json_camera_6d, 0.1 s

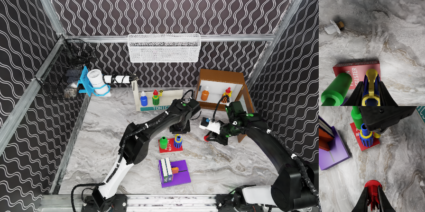R 241 153 813, -51 40 76, 30 -74 60, 16. L 100 140 900, 0 51 86, 100 -1 0, 26. Camera 888, -1 -62 -78
{"right": {"position": [0.241, 0.153, 0.813], "rotation": [-0.806, -0.534, -0.255, 0.304, -0.743, 0.596], "gripper": 0.016}, "left": {"position": [0.100, 0.140, 0.900], "rotation": [-0.006, -0.861, 0.508, 1.000, -0.006, 0.001], "gripper": 0.026}}

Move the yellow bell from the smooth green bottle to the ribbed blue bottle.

{"right": {"position": [0.241, 0.153, 0.813], "rotation": [-0.805, -0.535, -0.257, 0.303, -0.743, 0.596], "gripper": 0.000}, "left": {"position": [0.100, 0.136, 0.898], "rotation": [-0.013, -0.855, 0.518, 1.000, -0.010, 0.010], "gripper": 0.026}}
